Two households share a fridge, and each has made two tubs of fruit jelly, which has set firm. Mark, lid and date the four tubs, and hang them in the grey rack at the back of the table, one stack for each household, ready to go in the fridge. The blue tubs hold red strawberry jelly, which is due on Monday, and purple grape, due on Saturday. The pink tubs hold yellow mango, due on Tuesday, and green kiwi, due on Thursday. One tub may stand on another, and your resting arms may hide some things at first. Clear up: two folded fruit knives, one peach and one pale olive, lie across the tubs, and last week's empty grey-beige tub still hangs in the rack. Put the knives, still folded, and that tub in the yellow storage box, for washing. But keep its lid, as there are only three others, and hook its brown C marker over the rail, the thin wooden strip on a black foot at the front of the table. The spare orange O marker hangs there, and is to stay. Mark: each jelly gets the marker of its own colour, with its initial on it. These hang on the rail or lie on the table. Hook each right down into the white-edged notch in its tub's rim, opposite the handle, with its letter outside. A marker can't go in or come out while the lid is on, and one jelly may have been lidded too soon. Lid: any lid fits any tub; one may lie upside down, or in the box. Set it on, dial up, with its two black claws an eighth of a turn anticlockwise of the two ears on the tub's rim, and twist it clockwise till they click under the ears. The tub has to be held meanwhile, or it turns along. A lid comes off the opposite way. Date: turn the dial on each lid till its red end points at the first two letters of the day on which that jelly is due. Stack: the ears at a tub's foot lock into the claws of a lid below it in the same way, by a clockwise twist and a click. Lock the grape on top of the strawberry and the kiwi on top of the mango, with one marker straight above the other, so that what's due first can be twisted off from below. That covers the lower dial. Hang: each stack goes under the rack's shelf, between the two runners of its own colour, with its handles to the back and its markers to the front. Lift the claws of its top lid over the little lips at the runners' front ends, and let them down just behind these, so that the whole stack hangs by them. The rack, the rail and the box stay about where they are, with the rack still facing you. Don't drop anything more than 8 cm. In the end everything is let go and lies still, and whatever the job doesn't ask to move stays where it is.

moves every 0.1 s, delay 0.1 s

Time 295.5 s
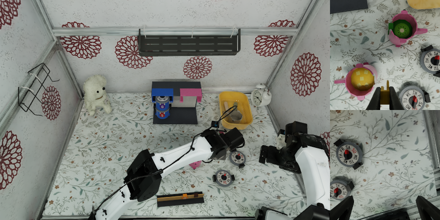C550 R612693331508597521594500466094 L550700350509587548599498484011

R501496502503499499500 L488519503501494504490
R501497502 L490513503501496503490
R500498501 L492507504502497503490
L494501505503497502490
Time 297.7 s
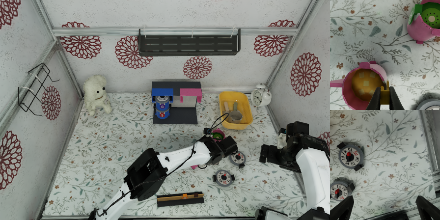C550 R612692332509597524594500467094 L543713351500588548600505492011

L502489500501502496490
L504486501502502496490
L503486500501502496490
L503487500501502497490
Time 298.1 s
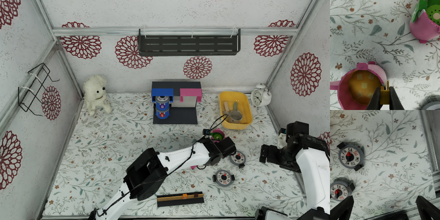C550 R612692332509597524594500467094 L543714351500588548600505491011

L503487499501502497490
L503488500501502497490
L502493500
L501499499
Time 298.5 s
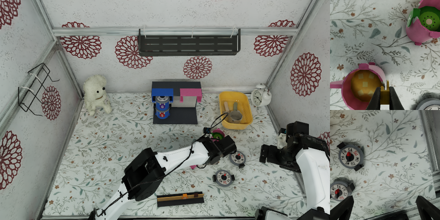C550 R612692332509597524594500467094 L544711351503587550600502490011

L501503499
L500504499
L501503499
L500502499
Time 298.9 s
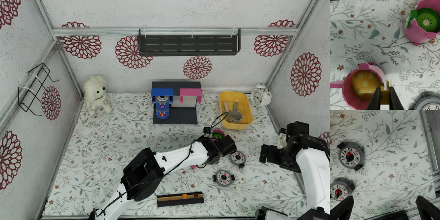C550 R612692332509597524594500467094 L544710351504587550599502490011

L500502500
L500502500
L500502500
L500502500
hold
L498503500
L495504501
L495504501
L497501501
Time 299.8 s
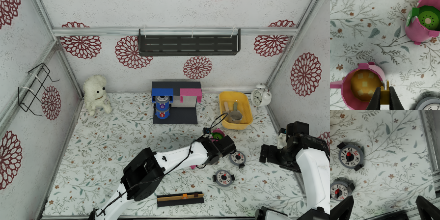C550 R612692332509597525594500467094 L543712351503587549599502490011

L500495501
L501495500
L501495500
L501495500
L501495500
L501495500
L500495500
L500496500
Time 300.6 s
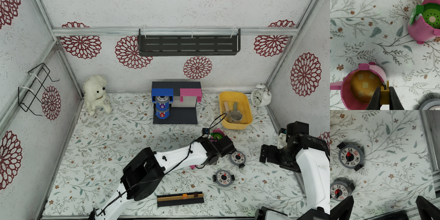C550 R612692332509597525594500467094 L542712351503587549599502490011

L500498500
hold
L499502500
L499502500
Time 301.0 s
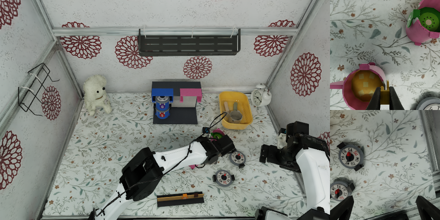C550 R612692332508597524594500467094 L543711351504587549599501490011

L499502500
L500502500
L500502500
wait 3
L500504500
L501506501500500499490
L500510501
L500513501
L501513501
L502513502
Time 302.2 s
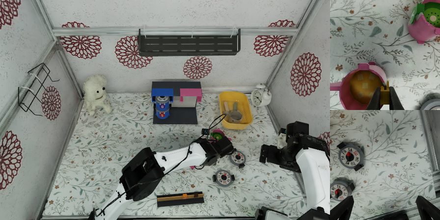C550 R612692332508597524594500467094 L542713351504587549599502489011

L500514501
L499515500500500501490
L499511500
L500508501
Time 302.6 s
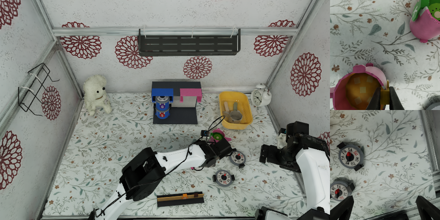C550 R612692332508597524594500467094 L542716351504587549599501489011

L500508501
L500508500
L499508500
L500508500
L499507500
L499507500
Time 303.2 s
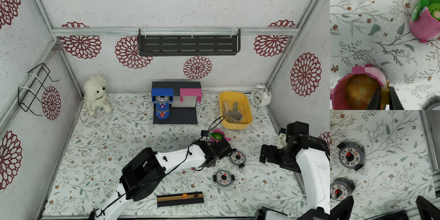C550 R612692332508597524594500467094 L542716351505587550599501489011

L499506500
L499506500
L499505500
L499504500
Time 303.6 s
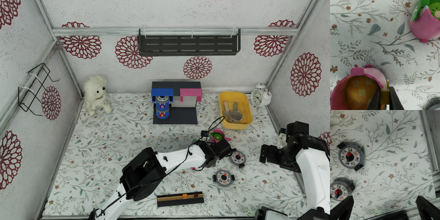C550 R612692332508597524594500467094 L542717351505587550599501489011

L499504500
L499503500
L499503500
L499503500
L499503500
L499503500
L499503500
L499503500
L499503499
L499503499
R492498506496497501500 L499503499499500501518
R483496512492494503500 L499503499499500501518
R470505528491489503500 L499502499499500500515
R461517538490486503500 L501494499
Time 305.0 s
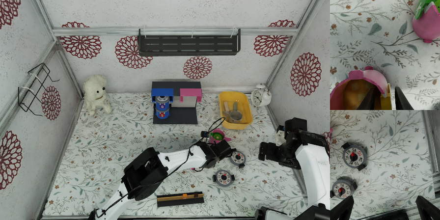C550 R610690335507597523596500471094 L542719352503586550599503490027

R453535542488483503500 L505474491501502496500
R451543548487482502500 L509454485504503494500
R463550544489485501500 L511432485513514489500
R475553537491487500500 L512410488522525484500
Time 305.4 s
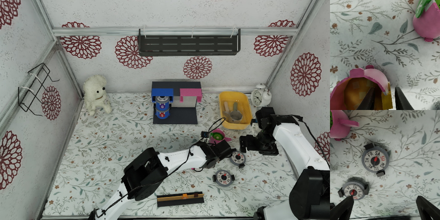C550 R595700348501600508600500492094 L542718350502587550599504488027

R489545518495492500500 L499400498530535478506
R495535506497494500500 L493398511535540473506
R497524497499496500500 L480414517538545472507
R497521491497497500500 L475425517541549471500
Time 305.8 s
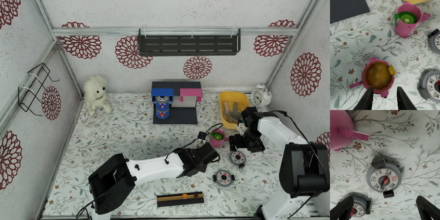C550 R591712355500600503600500498094 L534702346529575559591498458033

R497517491496497500500 L472440509543553470506
R497513493497497500500 L473445502545556468500
R497511494497497500500 L474462496542558467500
R497511493497498500500 L475476490540559467500
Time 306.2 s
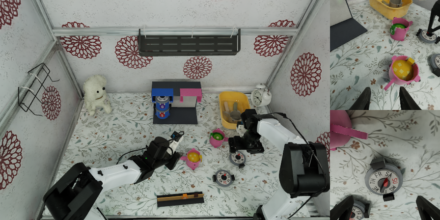C550 R591714354500600503600500499094 L514702351565553554567494426040

R497511492496498500500 L481490489536558468500
R497511492496498500500 L485502488533556470500
R497509493496498500500 L500502488527547473500
R498507496497498500500 L512498491523538476500
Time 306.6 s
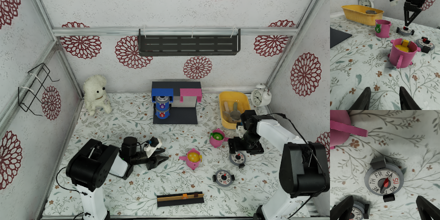C550 R591715353500600502600500500094 L502717353593527526530488405040

R499505497 L526488491519528481500
R499502499 L531489490513521487500
L525485491509513492500
L515488495505506495500
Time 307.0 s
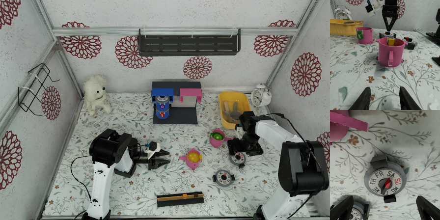C550 R591717352500600500600500501094 L508721352599510505505496400040

L506488499504503497500
L503489501503502497500
L503489500503502498500
L503489500503502498500
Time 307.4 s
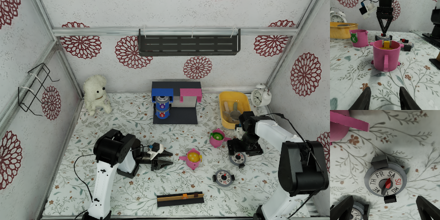C550 R591717353500600500600500501094 L511721351600509502502496400040

L502489500503502498500
L502489500503502498500
L502489500503502498500
L502489501504501498500
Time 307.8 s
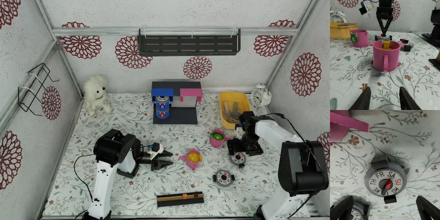C550 R590717353500600500600500501094 L511721351600508501502496400040

L502490501504501498500
L502491502504501498500
L501492502504500499500
L501494502503500499500
